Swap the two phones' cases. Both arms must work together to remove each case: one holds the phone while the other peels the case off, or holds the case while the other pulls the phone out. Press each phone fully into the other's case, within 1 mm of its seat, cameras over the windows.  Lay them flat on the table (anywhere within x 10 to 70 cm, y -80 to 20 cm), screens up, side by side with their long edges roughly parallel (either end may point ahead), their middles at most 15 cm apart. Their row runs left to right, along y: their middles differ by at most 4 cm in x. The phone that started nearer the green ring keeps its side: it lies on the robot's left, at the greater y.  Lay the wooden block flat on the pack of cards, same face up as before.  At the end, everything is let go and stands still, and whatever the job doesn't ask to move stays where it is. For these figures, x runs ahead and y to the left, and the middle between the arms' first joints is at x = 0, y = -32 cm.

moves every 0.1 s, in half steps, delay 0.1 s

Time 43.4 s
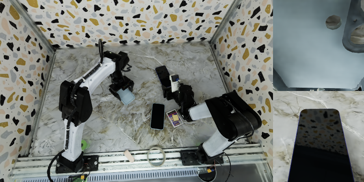C563 R544685354472544586595499531071 L480679334524592469577502564074

R511560477479502495490
R511554477479502495490
R509542481485502496490
R507530485488502497490
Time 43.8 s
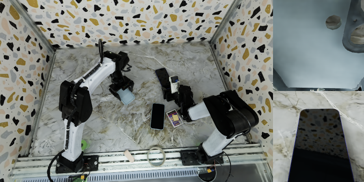C563 R545689352473549583595500531071 L480679334524592469577502564074

R506518491493502498490
R504508495
hold
hold
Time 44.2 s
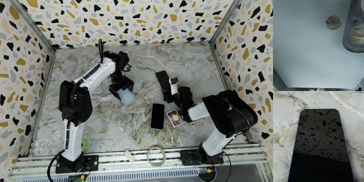C563 R545692351474551582595500530071 L480679334524592469577502564074

hold
R500500500500500500522
R500500500500500500522
R500500500500500500520
hold
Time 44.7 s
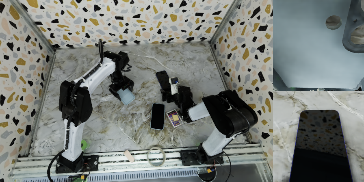C563 R545691351475551582595500530092 L480679334524592469577502564074

R500504497
R500504497
R500504497
R500504497
R500490497
R499474498
R496448491493502500500
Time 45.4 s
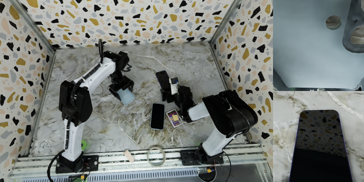C563 R546691351475551582595499530092 L480679334524592469577502564074

R492426486490502500500
R487436475473508497500
R481462464459512495500
R479494441442516492500
